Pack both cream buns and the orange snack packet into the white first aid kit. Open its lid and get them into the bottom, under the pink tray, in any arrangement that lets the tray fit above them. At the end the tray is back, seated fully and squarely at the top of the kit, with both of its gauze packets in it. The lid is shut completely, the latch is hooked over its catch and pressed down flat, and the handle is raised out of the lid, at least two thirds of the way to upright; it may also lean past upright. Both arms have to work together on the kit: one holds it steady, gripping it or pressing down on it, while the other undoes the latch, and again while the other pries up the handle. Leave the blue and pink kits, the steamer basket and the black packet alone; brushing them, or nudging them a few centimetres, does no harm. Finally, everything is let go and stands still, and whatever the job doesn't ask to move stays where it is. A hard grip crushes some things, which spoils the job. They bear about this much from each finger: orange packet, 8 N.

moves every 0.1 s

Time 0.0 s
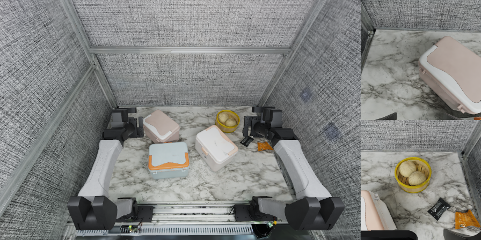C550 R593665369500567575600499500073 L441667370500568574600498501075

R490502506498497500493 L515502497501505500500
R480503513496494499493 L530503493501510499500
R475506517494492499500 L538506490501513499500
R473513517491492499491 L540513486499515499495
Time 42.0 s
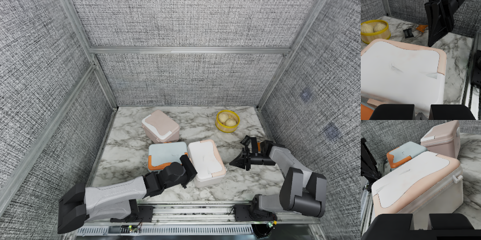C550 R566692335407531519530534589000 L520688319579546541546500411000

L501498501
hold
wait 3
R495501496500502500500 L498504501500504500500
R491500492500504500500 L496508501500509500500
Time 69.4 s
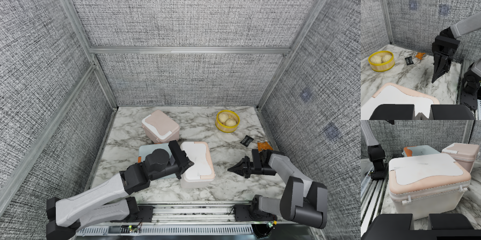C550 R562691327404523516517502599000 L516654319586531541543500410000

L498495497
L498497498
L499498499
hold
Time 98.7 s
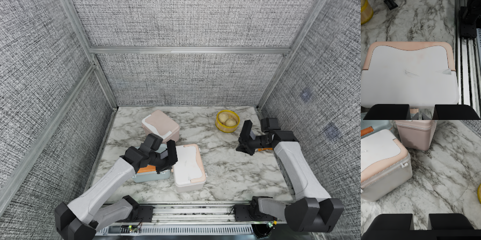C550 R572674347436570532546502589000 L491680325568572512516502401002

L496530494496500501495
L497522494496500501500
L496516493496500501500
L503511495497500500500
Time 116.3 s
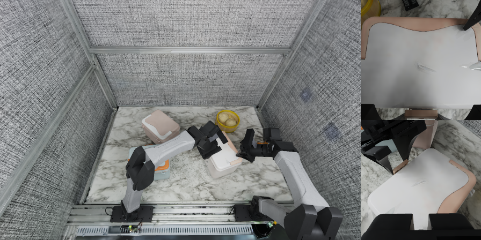C550 R574682343433565535546499589000 L537689348550585518535500406042

R507516494494501496500 L496501497505500486500
R507516494494501496500 L496502496505501485500
R507516493494501496500 L496503497505501486500
R506516493494501496500 L496504497505501486500
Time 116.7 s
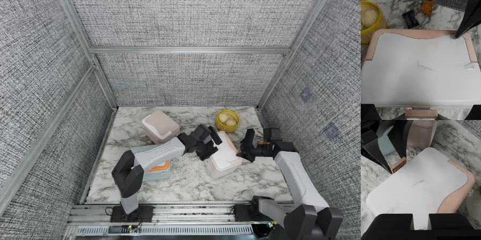C550 R574682343433565536546498589000 L537688347565572525535500406042

R506516493494501496500 L495507497505501484500
R506516493494501496500 L495509497506501482500
R506516493494501496500 L495510496506501482500
R506517493493501496500 L495511496506501482500
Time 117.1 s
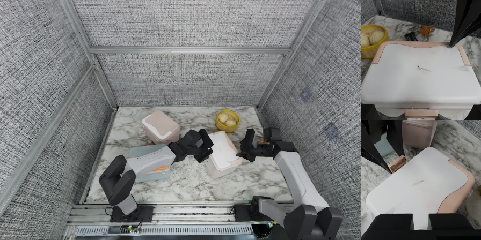C550 R574682343433565536546498589000 L537687348580552530535500406042

R506517493493501496500 L494514496505501486500
R506516493493501496500 L494517496503501490500
R506516493494501496500 L494517496501501495500
R506516493494501496500 L494517496
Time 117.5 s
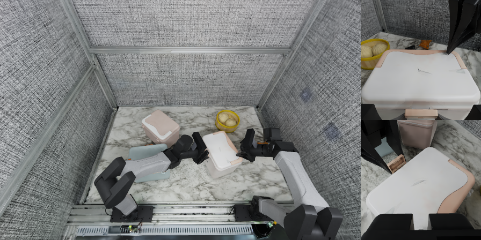C550 R574682343433565536546498589000 L537687348587538532535500406042

R506516493494501496500 L495517496
R506516493493501496500 L495517496
R506517493493501496500 L495517496
R507516493494501496500 L495516496498501503500
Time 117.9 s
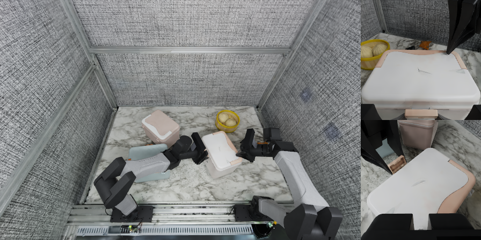C550 R574682343432565535545500589000 L537688348587537532535500406042

R508516493494502495500 L496514496498501503500
R509517494494502494500 L497512497499501503500
R510517494494502494500 L498511497499500503500
R511517495494503493500 L499510498
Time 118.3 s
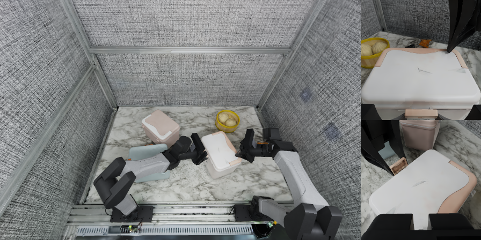C550 R573682343431564534545501590000 L536689347587538532535500406042

R511517495495503493500 L499508499
R512516495495503493500 L499507500
R512516495495503493500 L499506500
R513516496495503492500 L500506500
R512516496495503492500 L500505500
R513516496495503492500 L500505500
R513516496495503492500 L500505500
R513516496495503492500 L500504500
R513516496495503492500 L500504501
R513516496495503492500 L500504501
R513516496495503492500 L500504501
R513516496495503492500 L500504501
R513516496495503492500 L500504501
R513516496495503492500 L500504501
R513516496495503492500 L500504501
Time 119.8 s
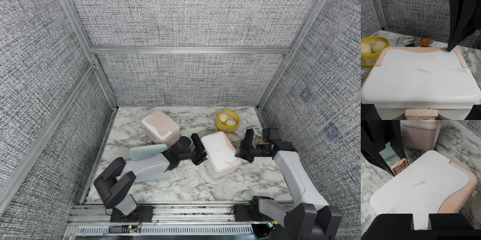C550 R572682342431564533544501590000 L535690347587538532535500406042

R513516496495503492500 L500502500500500500532
R513516496495503492500 L500500500500500500532
R513516496495503492500 L499498501500500500522
R513516496495503492500 L499492503
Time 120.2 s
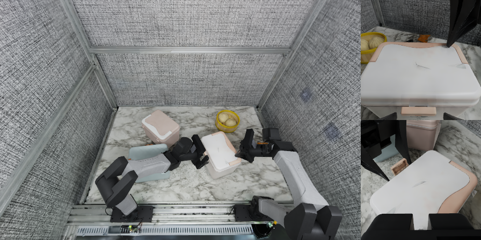C550 R572682342431564533544501590000 L536692346586541531534499406075

R513516496495503492500 L500483504502499498500
R513516496495503492500 L501476504502499497500
R513516496495503492500 L496471504503499498500
R513516496495503492500 L493464504504499497500
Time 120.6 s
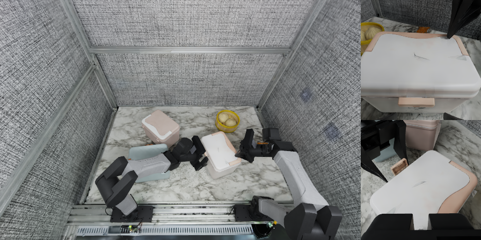C550 R572682342431564533544501590000 L533696344583548528534496406074

R513516496495503492500 L494459506506499495500
R513516496495503492500 L495456508508499493500
R513516496495503492500 L495460508508499493500
R513516496495503492500 L493465508507499494500
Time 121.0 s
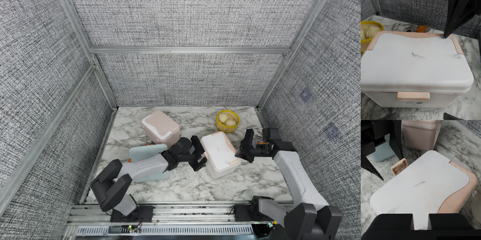C550 R572682342431564533544501590000 L531693342583548528534496406074

R513516496495503492500 L492469508506499495500
R513516496495503492500 L490472507506499496500
R513516496495503492500 L489473507506499496500
R513516496495503492500 L490473507506499495500
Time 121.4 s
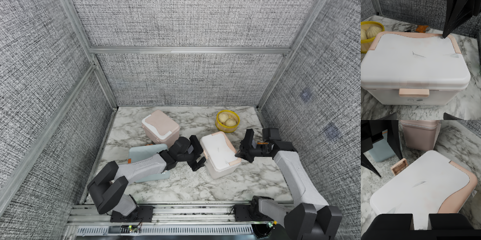C550 R572682342431564533544501590000 L529691342583549528534496406074

R513516496495503492500 L492475507506499495500
R513516496495503492500 L494479506505499496500
R513516496495503492500 L494481506505499496500
R513516496495503492500 L494481506505499496500
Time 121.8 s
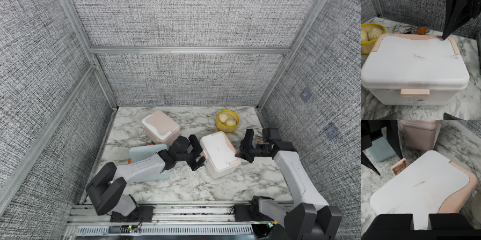C550 R572682342431564533544501590000 L529690342583548528534497406074

R513516496495503492500 L494481506505499496500
R513516496495503492500 L496483506504499496500
R513516496495503492500 L498490504503500498500
R513516496495503492500 L500496502
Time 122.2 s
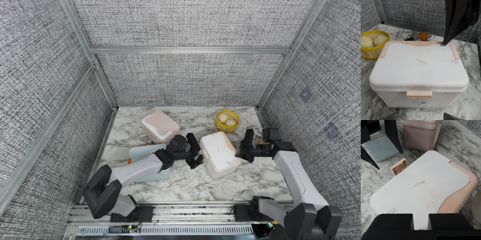C550 R572682342431564533544501590000 L528686343584545530534499406074

R513516496495503492500 L501498501
R513516496495503492500
R513516496495503492500 L501498501
R513516496495503492500 L501498501
R513516496495503492500
R513516496495503492500 L501498501
R513516496495503492500
R513516496495503492500
R513516496495503492500
R513516496495503492500
R513516496495503493500
R513516496495503492500
R513516496495503492500
R513516496495503492500
R513516496495503492500
R513516496495503492500
R513516496495503492500
R513516496495503492500 L506503503499500502500
R513516496495503492500 L510507506499499503500
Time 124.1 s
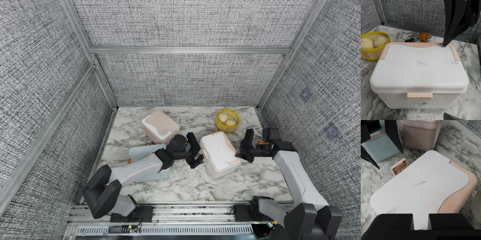C550 R572682342431564533544501590000 L528684344585544531534500406074

R513516496495503492500 L512511506498499504500
R513516496495503492500 L510519505497499506500
R513516496495503492500 L510518502497499505500
R513516496495503492500 L510515502498499505500
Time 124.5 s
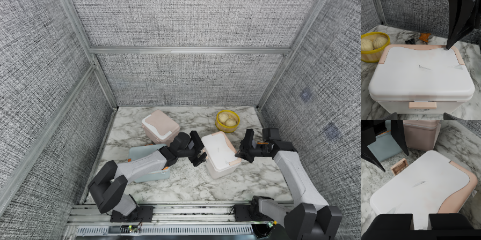C550 R572682342431564533544501590000 L532686346584545530534500406074

R513516496495503492500 L507513501498499504500
R513516496495503492500 L507513501498499504500
R513516496495503492500 L507514500498499504500
R513516496495503492500 L509514500498499503500
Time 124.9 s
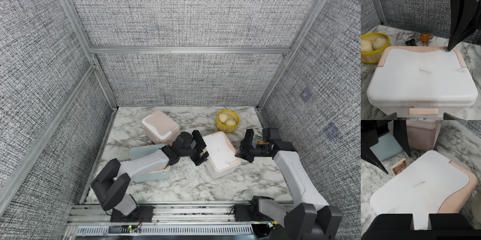C550 R572682342431564533544501590000 L534686347584546530534500406074

R513516496495503492500 L507513500498499503500
R513516496495503492500 L505512500498499503500
R513516496495503492500 L504511500498499503500
R513516496495503492500 L503511499498499503500
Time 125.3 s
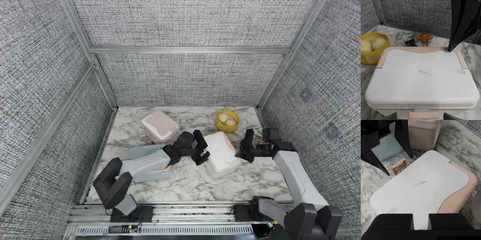C550 R572682342431564533544501590000 L535686348584546530534500406074

R513516496495503492500 L502512498498499503500
R513516496495503493500 L502512498498499503500
R513516496495503492500 L501511498498499503500
R513516496495503492500 L500507499
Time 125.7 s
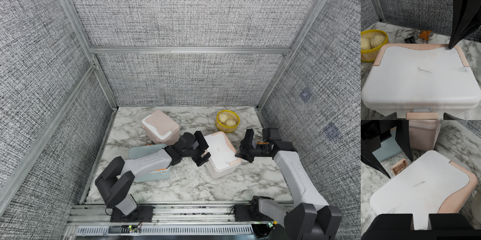C550 R572682342431564533544501590000 L535689347582548530534500406074

R513516496495503492500 L500503499
R513516496495503492500
R513516496495503492500
R513516496495503492500
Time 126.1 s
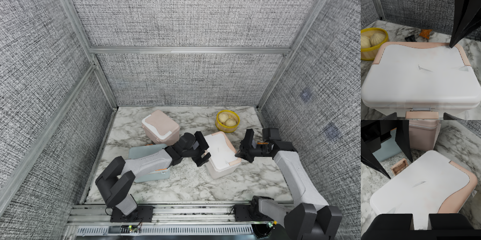C550 R572682342431564533544501590000 L535689347582549530535500406074

R513516496495503492500
R513516496495503492500 L501500499500500499494
R513516496495503492500 L502502499500500500494
R513516496495503493500 L502502499500500500488
R513516496495503492500 L501502500500500500494
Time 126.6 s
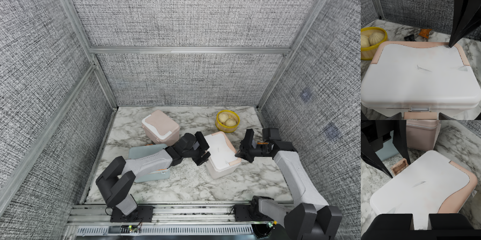C550 R572682342431564533544501590000 L536690347582549530535499406058

R513516496495503492500 L501500501500500499488
R513516496495503492500 L500500501500500499488
R513516496495503492500 L500499501500500499488
R513516496495503492500 L500500501500500500488
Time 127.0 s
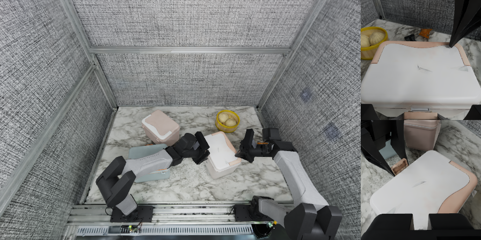C550 R572682342431564533544501590000 L536690347582549530535499406044

R513516496495503492500 L500500501500500500494
R513516496495503492500 L500500501500500499488
R513516496495503492500 L500500500500501499494
R513516496495503492500 L500500500500501500494
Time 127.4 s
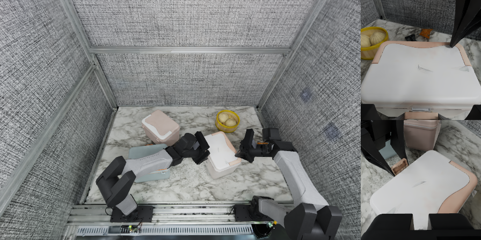C550 R572682342431564533544501590000 L536690347581549531535500407042

R513516496495503492500 L498502498500501500494
R513516496495503492500 L496503497500501499504
R513516496495503492500 L495504497
R513516496495503493500 L495507496
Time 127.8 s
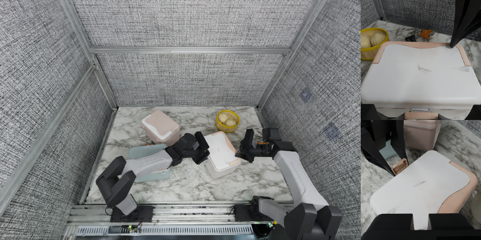C550 R572682342431564533544501590000 L536690347582548531535500406042

R513516496495503493500 L494510495500501499500
R512516496495503493500 L494510495
R511516495495503493500 L493510494
R511516495495503493500 L492510494
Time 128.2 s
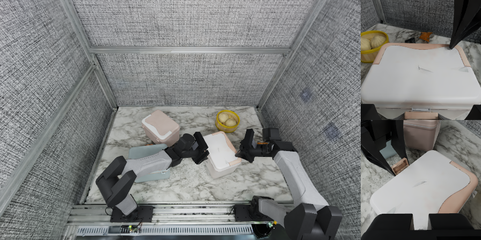C550 R573682343431564534544501590000 L536690348584546531535500406042

R512516495495503493500 L492510495
R512516495494503493500 L492510494
R512516495495503493500 L492510494
R512516495495503493500 L492510494
R512516495495503493500 L492510494
R512516495495503493500 L492510494
R512516495495503493500 L489507493499500500500
R512516495495503493500 L487503492500500498500
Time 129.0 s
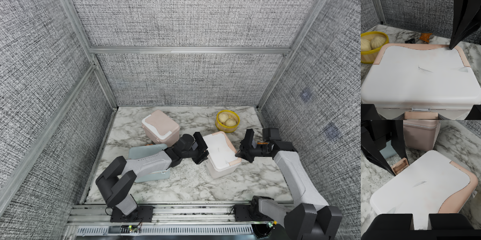C550 R573682343431564534544501590000 L536690348584544531535500406042

R512516495495503493500 L487506492
R511516495495503493500 L487508492
R511516495494503493500 L489507492
R512516495494503493500 L490506492
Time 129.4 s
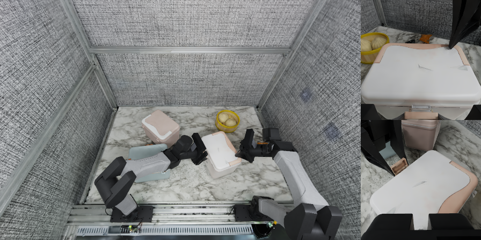C550 R573682343431564534544501590000 L535690347585542532535500406042

R512516495495503493500 L490506493
R512516495495503493500 L490506493
R512516495495503493500 L490506493
R512516495495503493500 L490506493
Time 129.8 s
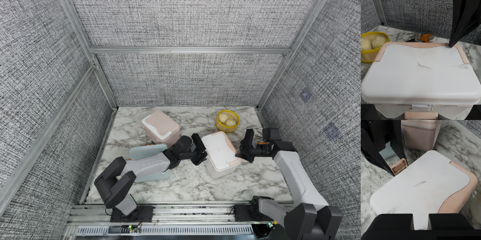C550 R572682342431564533544501590000 L534691347585543532535500406042

R512516495495503493500 L492504494
R513516496495503492500 L494501495
R513516496495503492500 L495501496
R513516496495503492500 L495501496
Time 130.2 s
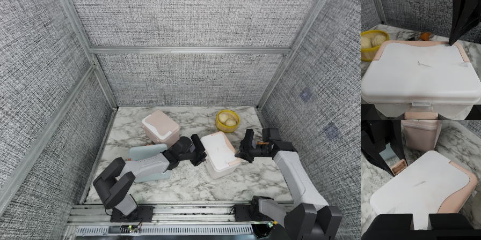C550 R572682342430563533544501590000 L534692346584543532535500406042

R514516496495504492500 L496500497
R514516496495504492500 L497500497
R514516497495504492500 L498500497
R514516497495504492500 L498500498
R514516497495504492500 L498500498
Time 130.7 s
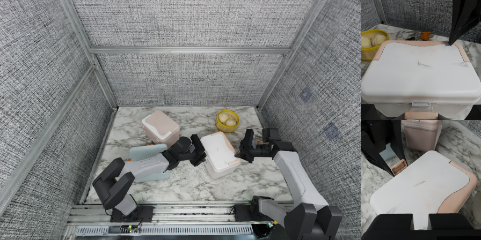C550 R572682342430563533543502590000 L533692346584543532535500406042

R514516497495504492500 L500499500500500500532
R514516497495504492500 L503499502500500500532
R514516497495504492500 L503498504500499499522
R514516497495504492500 L503497505
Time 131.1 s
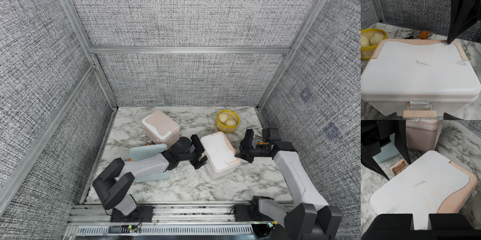C550 R572682342430563533543502590000 L533692345585544530534499406075

R514516497495504492500 L504491505
R514516497495504492500 L504484505
R514516497495504492500 L499479504
R514516497495504492500 L497471504503499497500
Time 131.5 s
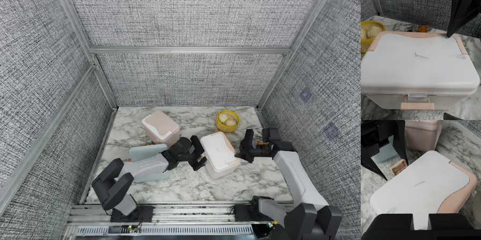C550 R572682342430563533543502590000 L531694344583548529534497406074

R514516497495504492500 L498468506505499495500
R514516497495504492500 L497473506505499496500
R514516497495504492500 L496481505504500497500
R514516497495504492500 L495486504503500498500
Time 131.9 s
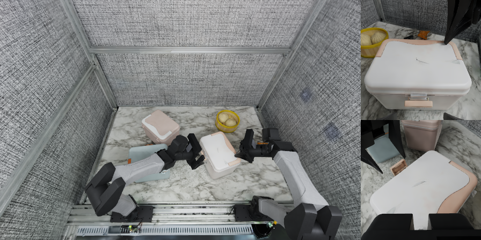C550 R572682342430563533543502590000 L529688344584545530534497406074

R514516497495504492500 L495490503503500499500
R514516497495504492500 L494493501
R514516497495504492500 L493496500
R514516497495504492500 L494497501
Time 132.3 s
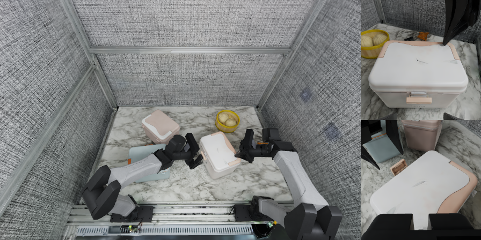C550 R572682342430563533543502590000 L527686343585544530534497406074

R514516497495504492500 L496497502
R514516497495504492500 L499497503
R514516497495504492500 L500498504
R514516497495504492500 L500498504
R514516497495504492500 L500498504
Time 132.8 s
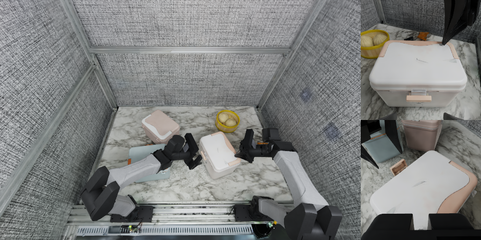C550 R572682342430563533543502590000 L526686343585544529534498406074

R514516497495504492500 L500498504
R514516497495504492500 L500498503
R514516497495504492500 L500498503
R514516497495504492500 L500498503
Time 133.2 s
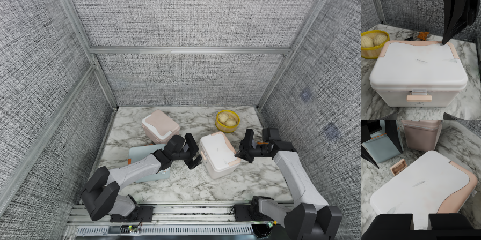C550 R572682342430563533543502590000 L526686343585544530534499406074

R514516497495504492500 L500498503
R514516497495504492500 L500498502
R514516497495504492500 L501498502
R514516497495504492500 L501498501
R514516497495504492500 L501498501
R514516497495504492500 L501498501
R514516497495504492500 L501498501
R514516497495504492500 L501498501
R514516497495504492500 L501498500
R514516497495504492500 L501498500
R514516497495504492500 L501498501
R514516497495504492500 L501498501
R514516497495504492500
R514516497495504492500 L501498501
R514516497495504492500
R514516497495504492500
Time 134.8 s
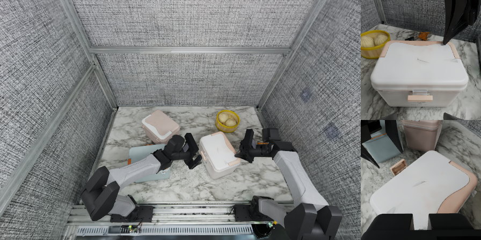C550 R572682342430563533543502590000 L526686343585544530534499406074

R511508499495504492500 L502494511500500500469
R508500502495504492500 L502490520500500500469
R509488503496503493500 L502490526499500501460
R509476503497502495500 L503499523498501503480
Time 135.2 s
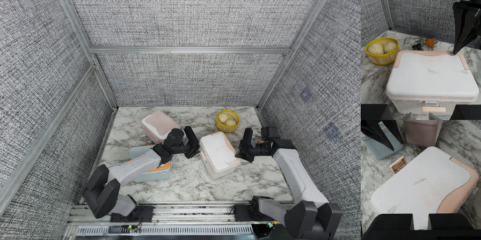C550 R573682341433568529544506589000 L526679351584542534537501407019

R512477519503497502500 L505507517497503503480
R513481536509493509500 L506511514497503503500
R514494543510490512500 L505515508496503503490
R510499543512488513500 L505517503497503503500
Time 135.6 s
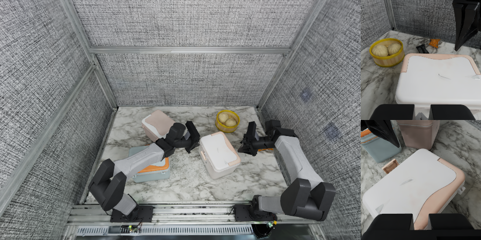C550 R577681350427564525541511591000 L527679357583543534537501407000

R508497544514488513500 L505518500497503502500
R506499544514489513500 L505519500497503502500
R505503545514490513500 L506520499497503502500
R504505544513490513500 L506521499497503502500
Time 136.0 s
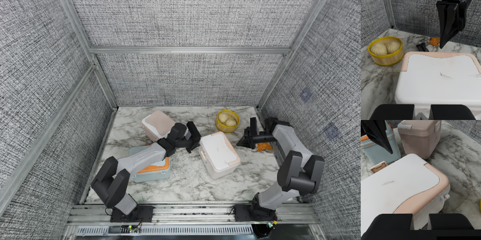C550 R579687362417553520530511595000 L528682358583544534537501407000

R502507539512491513500 L505518497497503501500
R501505535513492512500 L503516496497503502500
R500503529513493511500 L502515494497503502500
R501500526513495509500 L501516494496503502500
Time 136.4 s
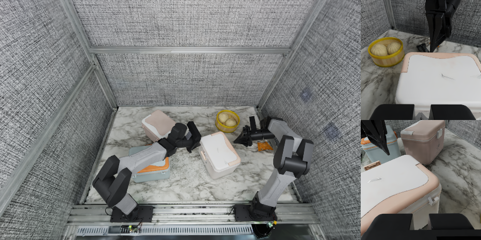C550 R579693369410542514521512597000 L529682359584543534537501407000

R502498524512497507500 L501516494496503502500
R500494517511498506500 L501516494496503502500
R497492512509499505500 L501514495497502502500
R495491509508499505500 L500510496
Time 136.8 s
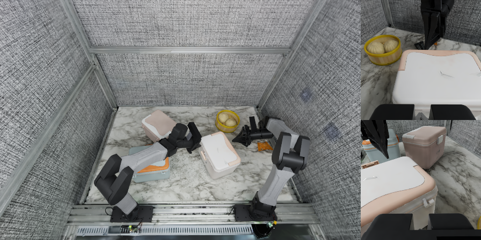C550 R578694372408537514517507598000 L530684358584544531535500406000

R494493507506500504500 L499507497
R493494505506500504500 L499506497
R491496502504499504500 L499506497
R492495500502499504500 L499505497
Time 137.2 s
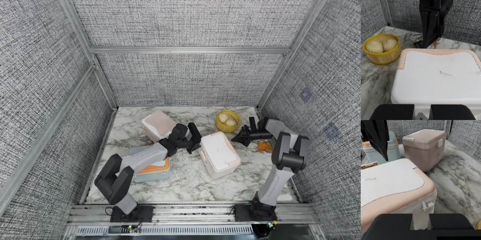C550 R576694373407534514517504599000 L529685357584545531535499406000

R495493502503500503500 L499504498
R497494502503500503500
R497494501502500502500
R498494502503500502500
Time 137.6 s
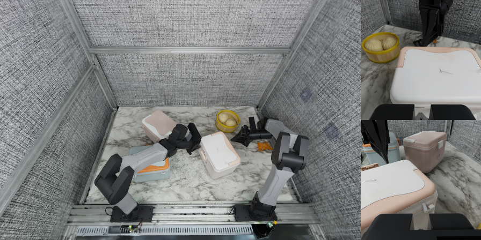C550 R576694373407533514516504599000 L529686357584546530535499406000

R498495502503500502500
R498495502503500502500
R499496501
R500497501
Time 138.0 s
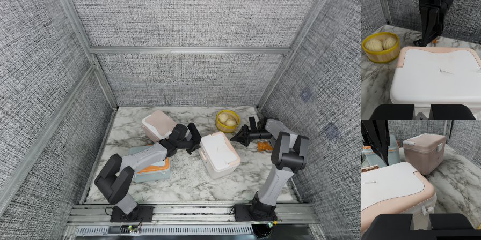C550 R575693374406531515516502599000 L529686357584546530535499406000

hold
hold
hold
R496498498 L506504502
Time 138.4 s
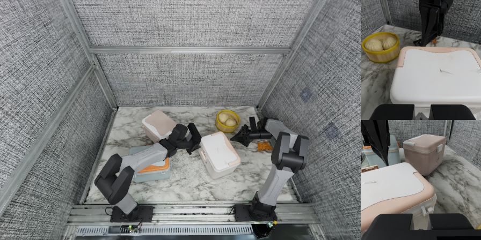C550 R575693374406531515516502599000 L529686357584545531535499406000

R493498496 L510508503500501500500
R491497495 L512510503
R490494494 L509505501
R490494494 L507497501
